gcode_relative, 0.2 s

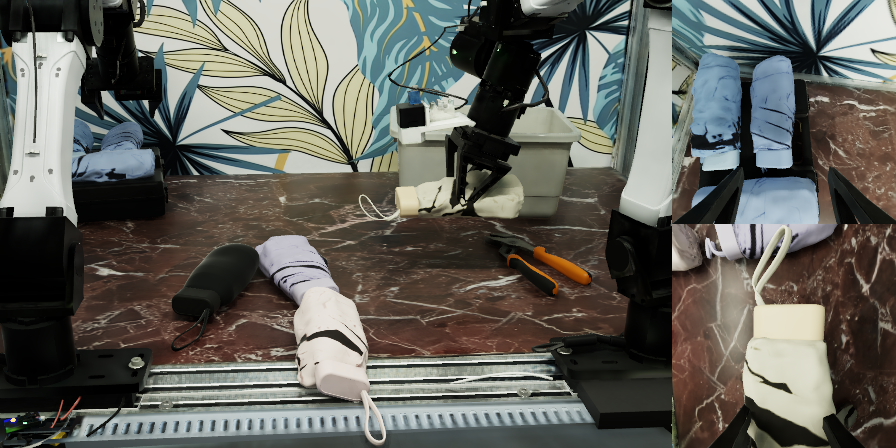R 253 -153 115, -2 33 -94, 100 3 -1, 47. L 574 323 160, 59 7 -80, 13 -99 0, 74. Camera -663 61 416, 94 -6 -35, -6 -100 0

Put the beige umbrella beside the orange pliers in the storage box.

T1 G91 G1 X1.6 Y-0.5 Z20.4 A-0.1 B-0.6 C-0.1 S3.6
T2 G91 G1 X-22.6 Y-10.9 Z-1.8 A0.1 B1.2 C0.1 S74.5
